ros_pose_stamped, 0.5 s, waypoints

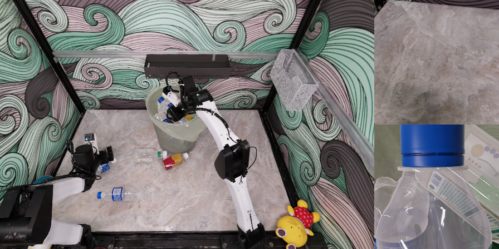R 499 -8 232, 39 53 -75, 77 -63 -5, 53. L 384 335 112, 88 15 -46, 16 -99 -1, 94. Camera -128 -64 881, 65 -1 -76, -1 -100 1
right_pose: {position: {x: 0.4991, y: -0.0081, z: 0.2320}, orientation: {x: -0.850, y: -0.392, z: -0.309, w: 0.171}}
right_gripper: {position: 0.0527}
left_pose: {position: {x: 0.3840, y: 0.3349, z: 0.1121}, orientation: {x: -0.851, y: -0.067, z: -0.520, w: 0.044}}
left_gripper: {position: 0.0939}

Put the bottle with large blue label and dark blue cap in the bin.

right_pose: {position: {x: 0.4981, y: -0.0087, z: 0.2374}, orientation: {x: -0.848, y: -0.393, z: -0.312, w: 0.169}}
right_gripper: {position: 0.0689}
left_pose: {position: {x: 0.3840, y: 0.3351, z: 0.1121}, orientation: {x: -0.850, y: -0.067, z: -0.520, w: 0.045}}
left_gripper: {position: 0.0942}
